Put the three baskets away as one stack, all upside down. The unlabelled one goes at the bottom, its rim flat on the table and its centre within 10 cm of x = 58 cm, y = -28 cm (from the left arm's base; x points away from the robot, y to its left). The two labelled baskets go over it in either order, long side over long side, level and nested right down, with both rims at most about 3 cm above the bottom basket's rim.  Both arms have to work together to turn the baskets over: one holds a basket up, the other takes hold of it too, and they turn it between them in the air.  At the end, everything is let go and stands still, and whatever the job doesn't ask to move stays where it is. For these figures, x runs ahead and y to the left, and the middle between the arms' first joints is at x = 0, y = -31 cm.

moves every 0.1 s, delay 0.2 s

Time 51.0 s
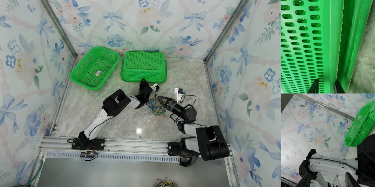C562 R529692345417483553507591541050 L509743407498519598497598481024

hold
L502501496496501500500
L502502492493501500500
L502501481487501500500
L501499471482501500500
L501487467484502500500
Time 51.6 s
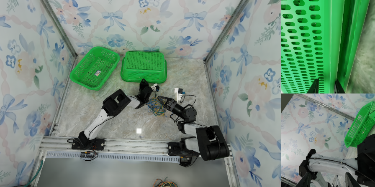C562 R529692345417483553507591541050 L509744405498522597497597477024

L500475470490501499500
L479475485489497495528
L459480498486492491528
L443478507482487485515
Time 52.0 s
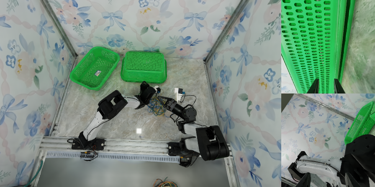C562 R529692345417483553507591541050 L510737397500532595498595468037

L433474513480483481500
L433470514478481478500
L441467512477481477500
L447468511477481476500
